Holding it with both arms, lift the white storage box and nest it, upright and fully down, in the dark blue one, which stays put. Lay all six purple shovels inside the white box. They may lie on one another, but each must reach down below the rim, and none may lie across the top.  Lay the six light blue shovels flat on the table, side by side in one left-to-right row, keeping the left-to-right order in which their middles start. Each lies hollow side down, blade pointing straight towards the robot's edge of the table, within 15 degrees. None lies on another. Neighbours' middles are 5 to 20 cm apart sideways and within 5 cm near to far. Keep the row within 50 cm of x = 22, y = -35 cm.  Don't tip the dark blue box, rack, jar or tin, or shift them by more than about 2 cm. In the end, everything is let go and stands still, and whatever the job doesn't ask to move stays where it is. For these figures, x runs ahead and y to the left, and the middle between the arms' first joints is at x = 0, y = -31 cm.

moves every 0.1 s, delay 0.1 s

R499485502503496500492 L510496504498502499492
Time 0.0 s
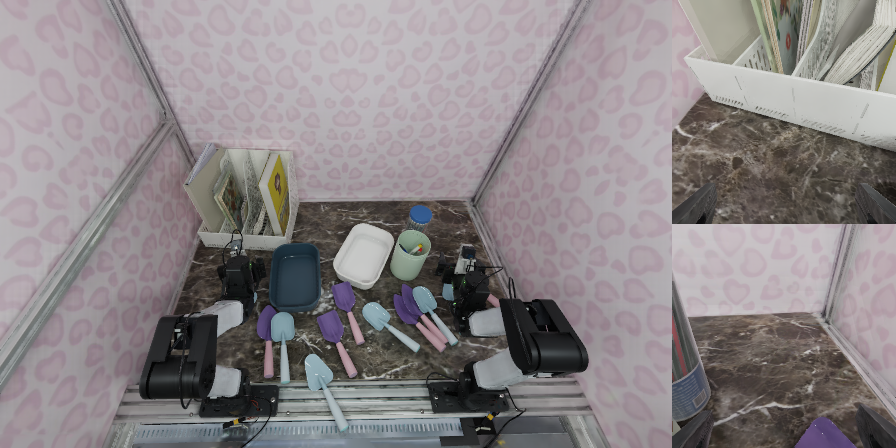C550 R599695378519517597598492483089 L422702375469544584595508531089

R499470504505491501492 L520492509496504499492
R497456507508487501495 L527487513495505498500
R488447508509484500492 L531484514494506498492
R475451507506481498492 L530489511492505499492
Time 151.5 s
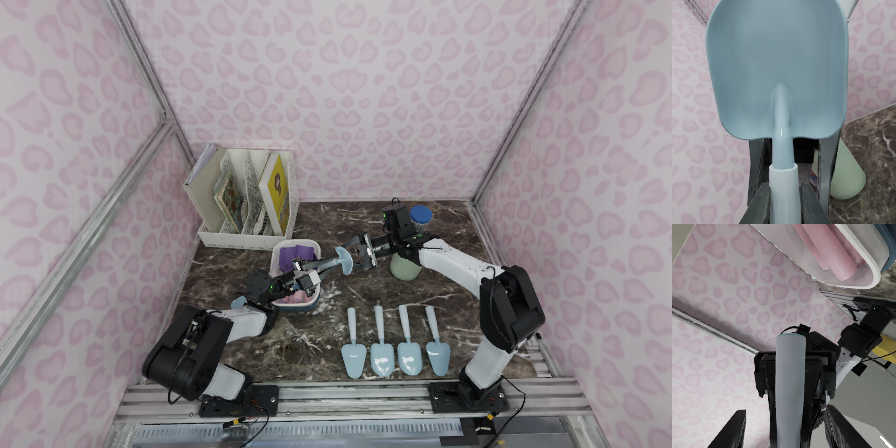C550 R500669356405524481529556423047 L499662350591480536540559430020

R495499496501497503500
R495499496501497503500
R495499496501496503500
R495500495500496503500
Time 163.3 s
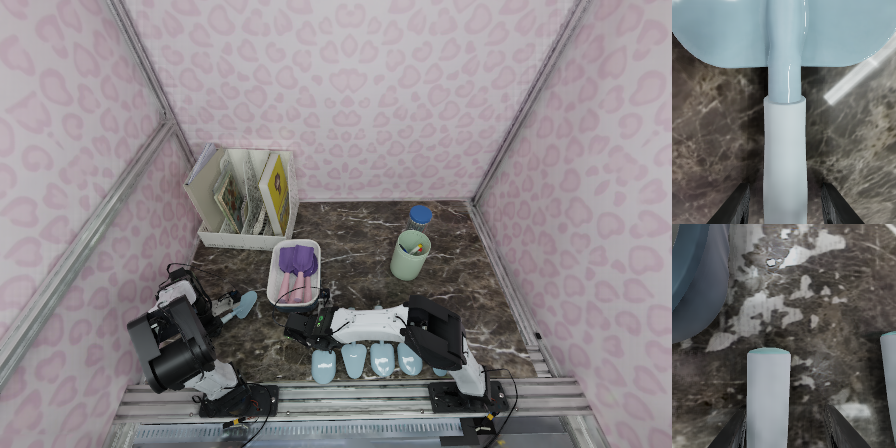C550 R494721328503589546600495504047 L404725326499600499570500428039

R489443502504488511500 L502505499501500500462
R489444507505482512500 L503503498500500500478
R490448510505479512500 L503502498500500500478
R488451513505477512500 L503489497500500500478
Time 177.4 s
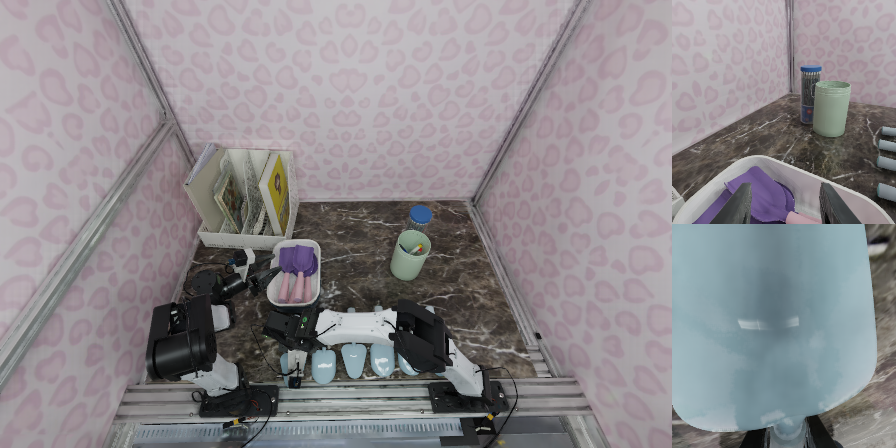C550 R469723316476595520403476497019 L457677359585496553553502415044

R502500499
hold
hold
hold
hold
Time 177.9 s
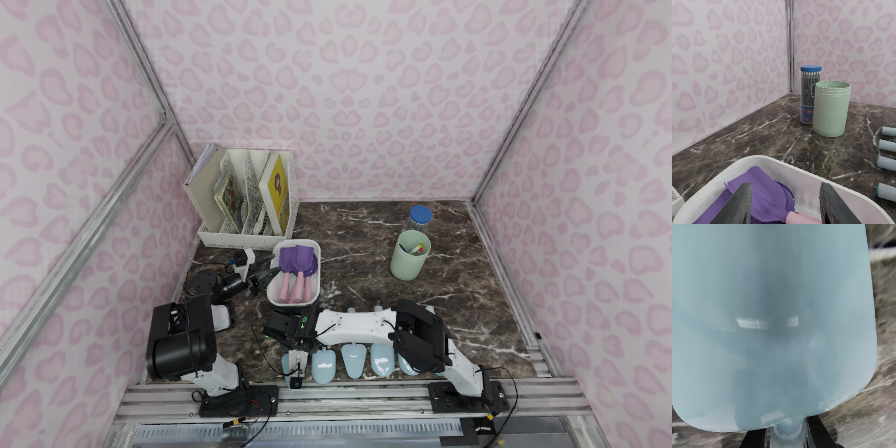C550 R469724316476595519403476497019 L457677359585496553553502415044

hold
hold
hold
R499499500501500501522
R499499501501500501522
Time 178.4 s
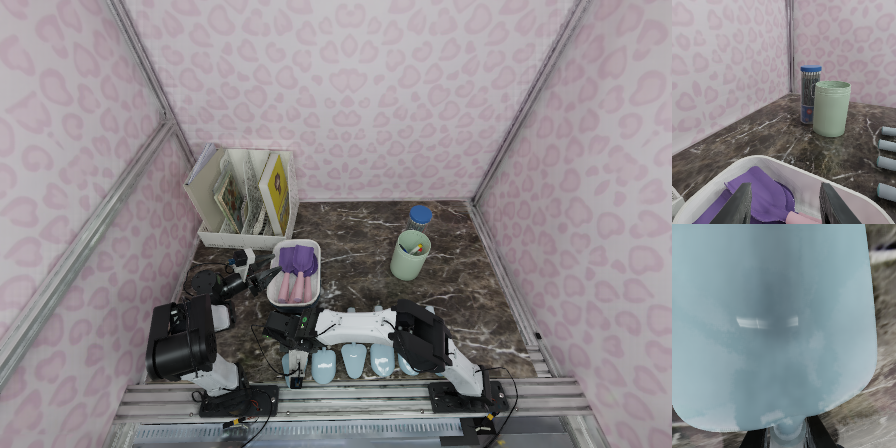C550 R469724316476595519403476497021 L457677359585496553553502415044

R500496500501500501525
R501493499500500501508
R504480497500500500505
R505467496
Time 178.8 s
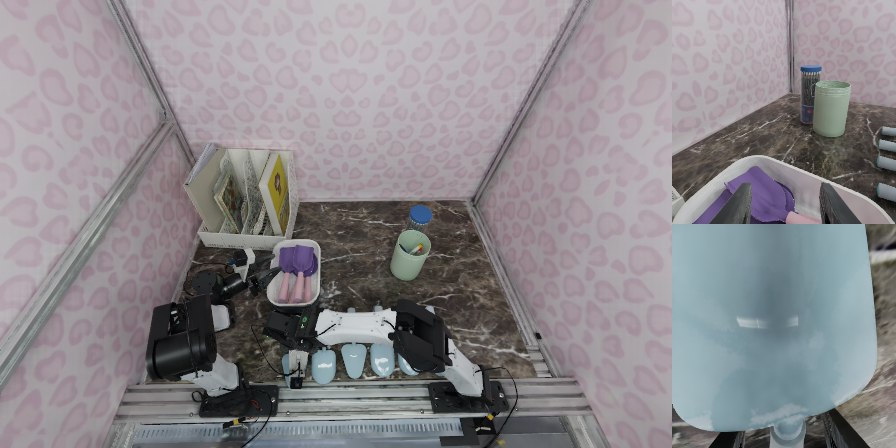C550 R469724316477595519403477497046 L457677359585496553553502415044

R506457495
R503448497501501504500
R509434494502501506500
R517424489502501506500
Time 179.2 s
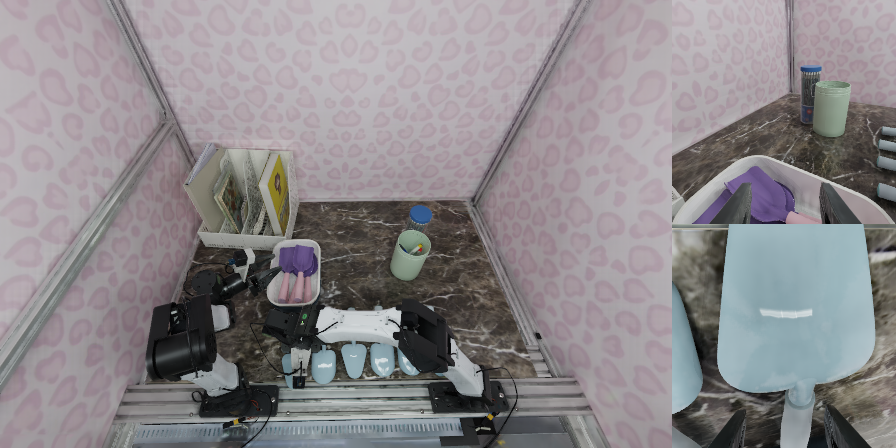C550 R473717315480596518402480497047 L457677359585496553553502415044

R520425486501501505500
R520431486501501504500
R514453490501501503500
R509472494
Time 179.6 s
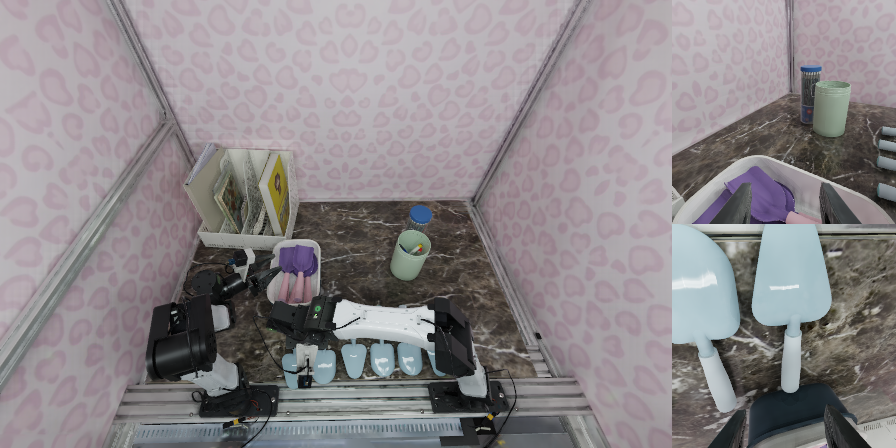C550 R478698312477596519403478497047 L457677359585496553553502415044

R505484496
R501486498501501503500
R499485498501501504500
R498485498501501505500
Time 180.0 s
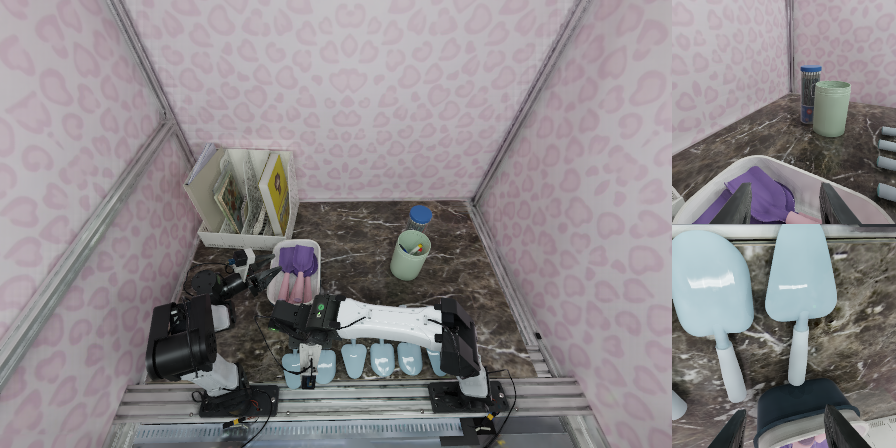C550 R480698312480596518402480497047 L457677359585496553553502415044

R498485498501501505500
R498487499501500504500
R499492500
hold
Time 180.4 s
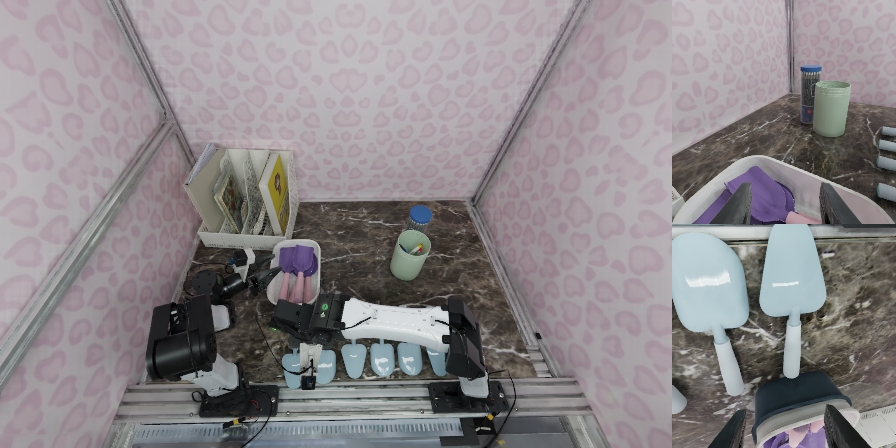C550 R479694311476595519403476497047 L457677359585496553553502415044

R500502500
R500502500
R500502500
R500502500
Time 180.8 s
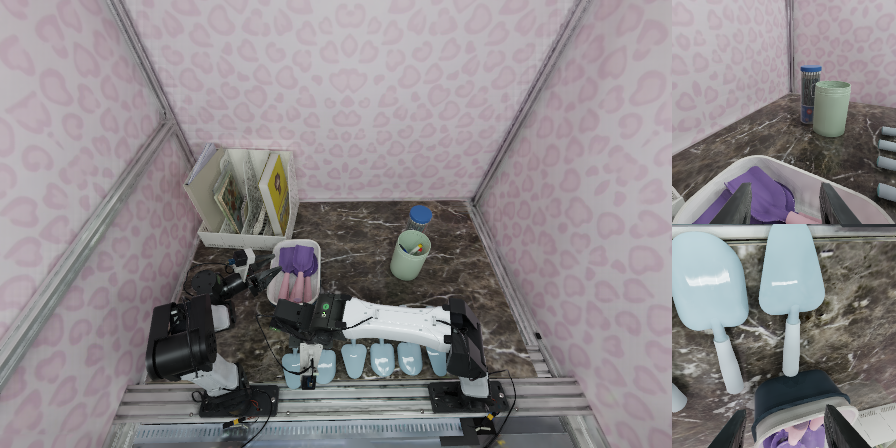C550 R480694311476595519403476497047 L457677359585496553553502415044

hold
hold
hold
hold
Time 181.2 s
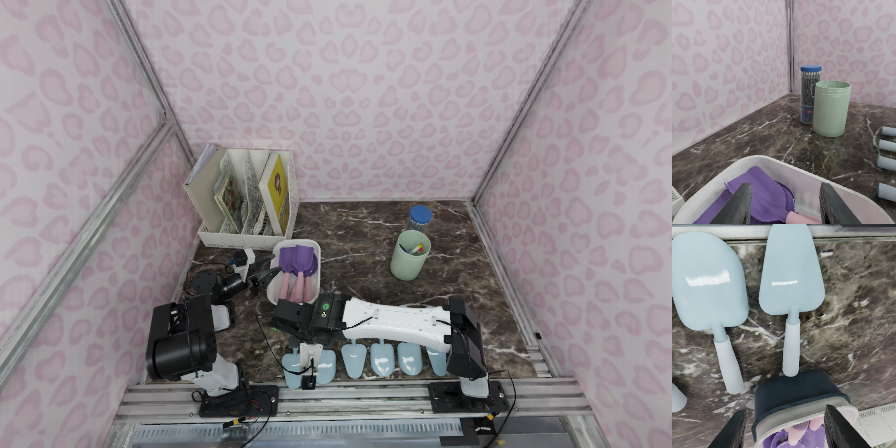C550 R480694311476595519403476497047 L457677359585496553553502415044

hold
hold
hold
hold
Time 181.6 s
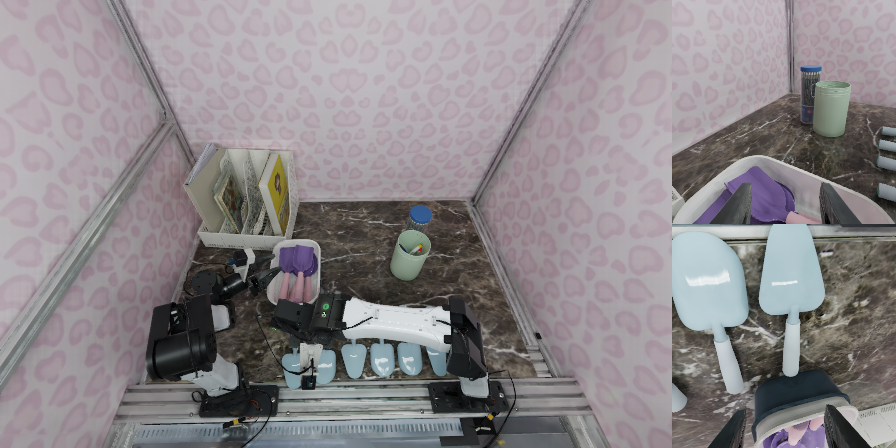C550 R480694311476595519403476497047 L457677359585496553553502415044

hold
hold
hold
hold
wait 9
done
